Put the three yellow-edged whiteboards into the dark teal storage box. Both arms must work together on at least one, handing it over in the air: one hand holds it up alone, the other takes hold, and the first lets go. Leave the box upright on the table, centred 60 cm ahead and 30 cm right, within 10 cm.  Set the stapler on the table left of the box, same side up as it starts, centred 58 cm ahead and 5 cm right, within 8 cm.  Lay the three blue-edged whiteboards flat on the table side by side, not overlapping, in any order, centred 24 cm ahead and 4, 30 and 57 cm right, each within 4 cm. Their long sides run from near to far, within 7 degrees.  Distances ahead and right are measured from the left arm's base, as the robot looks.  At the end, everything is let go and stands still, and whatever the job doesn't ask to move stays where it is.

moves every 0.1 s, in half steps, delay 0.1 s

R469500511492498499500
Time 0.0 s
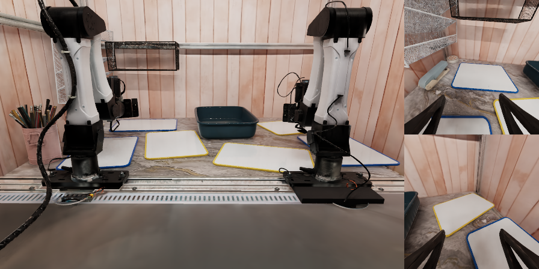C517 R596551485538518591592499461094 L421548496489517598599492512095

R439500520486496498500
R392494536475494496500
R373490543469498495500
R367498540459502495487
R373510529450506494487
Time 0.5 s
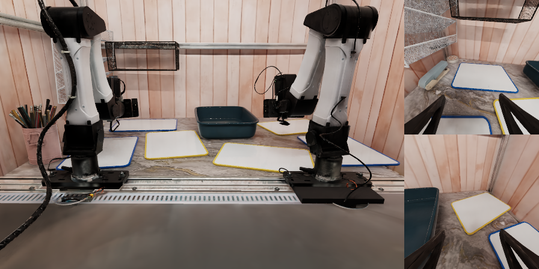C517 R571547494527527592596494474089 L421548496489517598599492512095

R379520518444506491483
R378528512441506489489
R375538507439502486484
R374538501439500486489
R376538496441498486489
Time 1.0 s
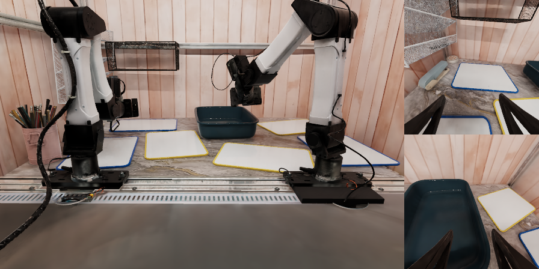C517 R538545502521552583598487483062 L421548496489517598599492512095

R375536492443496487494
R372542489443492489500
R368548485443488489500
R381554481448488490500
R395558479452488490500
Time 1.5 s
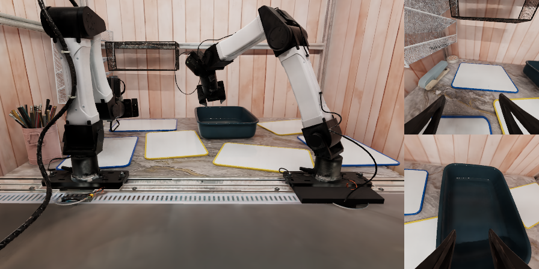C517 R506547507515572568598483496057 L421548496489517598599492512095

R429554473460490488500
R449546474466492489500
R481534473476496490500
R498522478483500493500
R509516480488500492500
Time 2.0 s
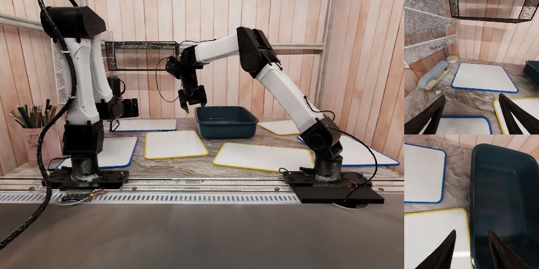C517 R494554505513582555598481505057 L421548496489517598599492512095

R506510489493502495500
R505510493495502495500
R503508495
R501508496
R501508496
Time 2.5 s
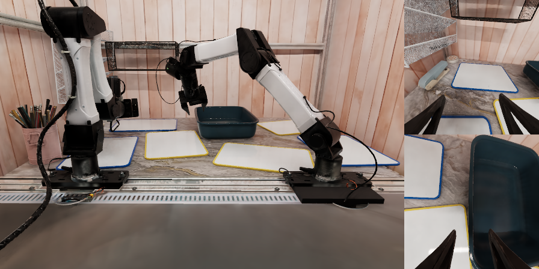C517 R495554504515584553598479505057 L421548496489517598599492512095

R502504498
hold
hold
R498496502
hold
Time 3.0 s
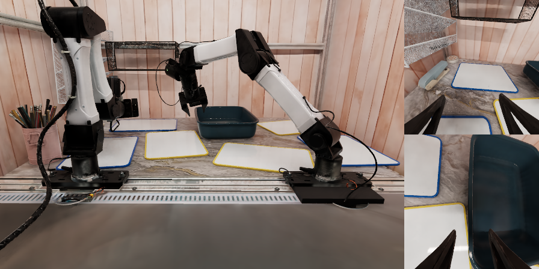C517 R495555503516584552598479505057 L421548496489517598599492512095

hold
R505526517
R510550535
R510552537
R513560542
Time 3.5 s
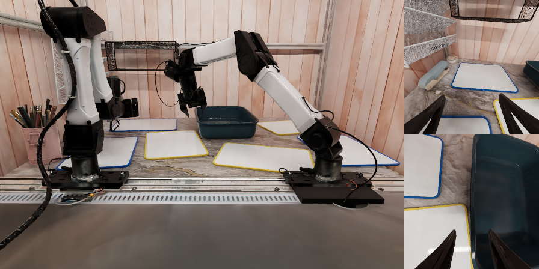C517 R494559505515584553598479505057 L421548496489517598599492512095

R516560546
R513550542
R510544533
R503526520500496502460
R500514512500496502460
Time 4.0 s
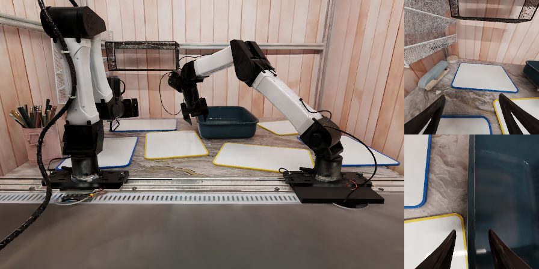C517 R497567511517583553597478504038 L421548496489517598599492512095

R501510506500496502462
R503510504498496502482
R502512502498496502491
R502512502498496500491
R502512502498496500491
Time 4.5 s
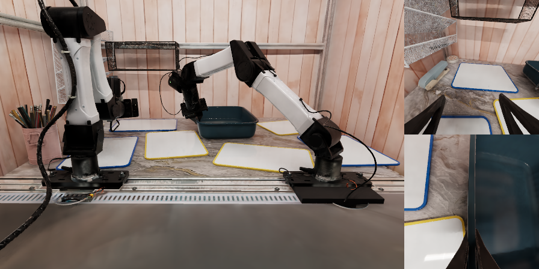C517 R496567512516583554597478504010 L421548496489517598599492512095

R504496501
R504480501
R502464502
R502448502
R509446503498490500491
R517450505502484500491
R532460507504470497491
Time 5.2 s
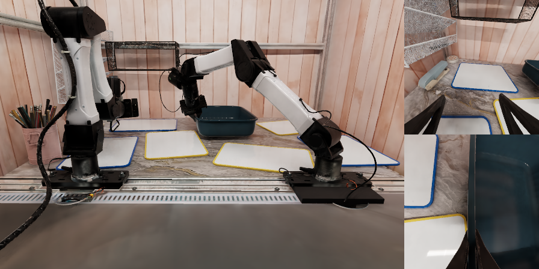C517 R496565511514585551597478509010 L421548496489517598599492512095

R538452510504458501491
R536448512505448503491
R529450513505444505491
R518454513507440507491
R510454511507436507491
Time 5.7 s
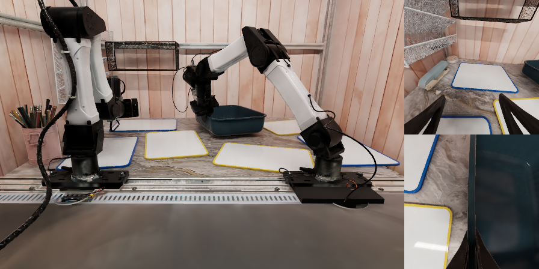C517 R506565512504586551592478531010 L421548496489517598599492513095

R506454509508434509491
R503454508508432509491
R505452505510432511491
R505452503510432511491
R502450500508432513491
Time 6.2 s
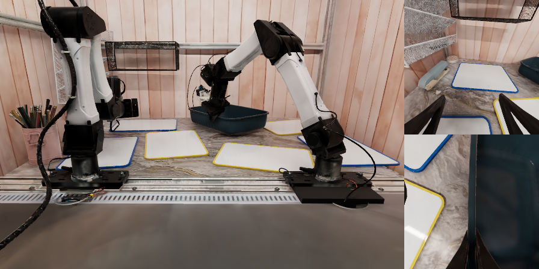C517 R514565513487587548578479559010 L421548496489517598599492513095

R500450500508430513491
R502450498508430513491
R503450493510430512491
R507450491510430512491
R511450490508432511491
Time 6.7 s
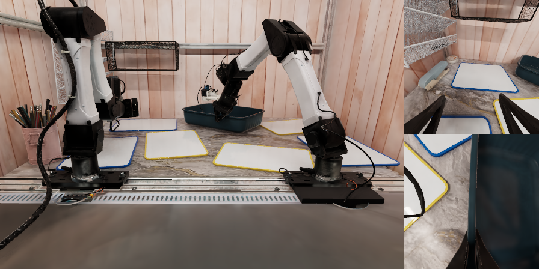C517 R519566515469587538553482583010 L421548496489517598599492513095

R507458491508440511491
R501466492508448513491
R489486496510462512491
R482504499510472512491
R476512500508480513491
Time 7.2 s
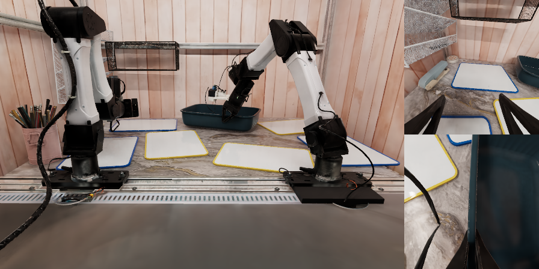C517 R524566514461587530534483593010 L421548496489517598599492513095

R476518502508486513491
R478510502504490513540
R480510499502490512540
R485508496499492508535
R487502494499492508508
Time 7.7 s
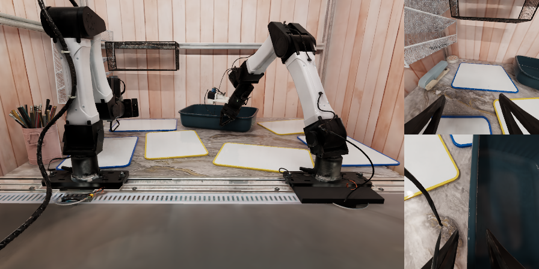C517 R523568515458585531531481593052 L421548496489517598599492513095

R489498496501494508500
R489498496501494508500
R491498495501496506500
R493498497
R511472490
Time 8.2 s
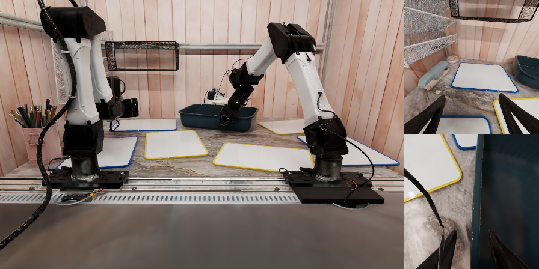C517 R521569514455584531530482594055 L421548496489517598599492513095

R527448481
R546420470
R557388462
R544400474
R527432481
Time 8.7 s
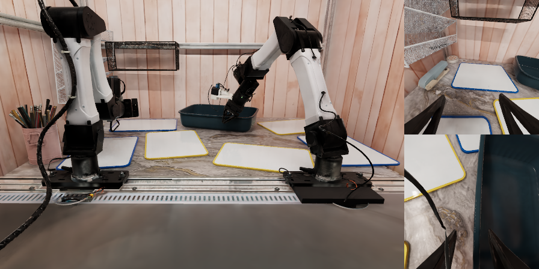C517 R527558511454583532530481594055 L421548496489517598599492513095

R511474482
R505492483493498497500
R504490487
R505488491
R503486495
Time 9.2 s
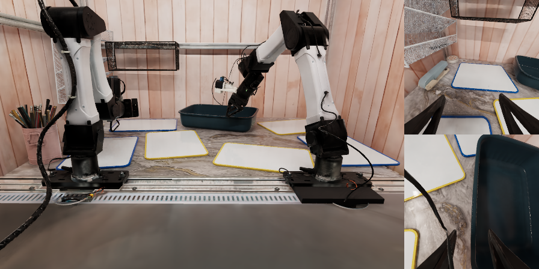C517 R529557509454584529529483594055 L421548496489517598599492513095

R502482502
R501480506
R499482506
R499486506
R501490504
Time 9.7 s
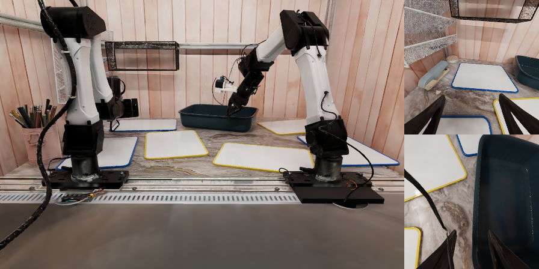C517 R529556509454584529529483594055 L421548496489517598599492513095

R500492502
R500494502
hold
hold
hold
